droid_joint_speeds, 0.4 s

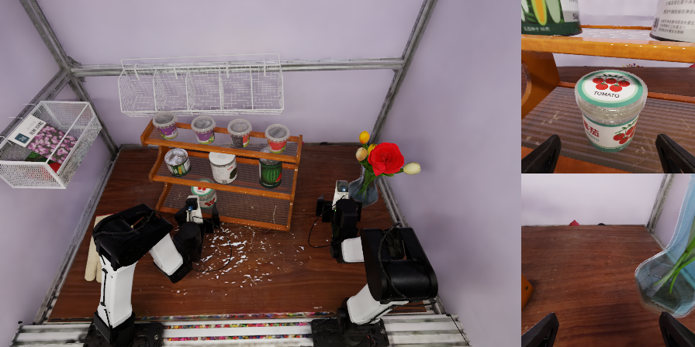R joints 0 88 20 48 10 0, 383 -331 105, 93 -16 -34, -15 -99 7, 92. L joints -39 118 27 83 -38 -5, 379 132 82, 99 -1 -14, -1 -100 1, 91. Camera -143 -65 871, 65 -1 -76, -2 -100 0

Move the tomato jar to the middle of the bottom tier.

[0.00, 0.00, 0.00, 0.00, 0.00, 0.00, 0.00, 0.13, 0.18, 0.25, 0.04, 0.13, 0.07, 0.00]
